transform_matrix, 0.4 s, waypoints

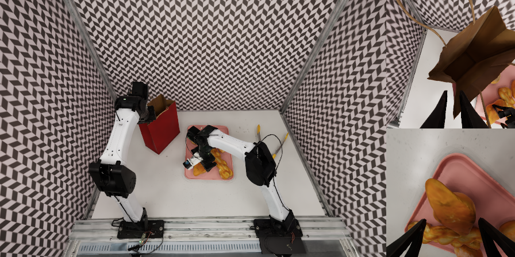R 293 18 61, -6 5 -100, 84 55 -2, 94. L 422 290 280, 52 12 -85, 22 -98 0, 20. Camera -131 62 879, 63 1 -78, -1 -100 -1
right matrix: -0.544 0.837 -0.055 0.293 0.836 0.546 0.046 0.018 0.068 -0.021 -0.997 0.061; gripper: 0.094
left matrix: 0.826 0.219 0.520 0.422 0.183 -0.976 0.120 0.290 0.533 -0.004 -0.846 0.280; gripper: 0.020

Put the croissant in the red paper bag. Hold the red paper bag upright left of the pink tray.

right matrix: -0.550 0.834 -0.047 0.294 0.832 0.552 0.057 0.023 0.074 -0.008 -0.997 0.029
left matrix: 0.825 0.208 0.525 0.425 0.174 -0.978 0.113 0.291 0.537 -0.002 -0.844 0.268; gripper: 0.019
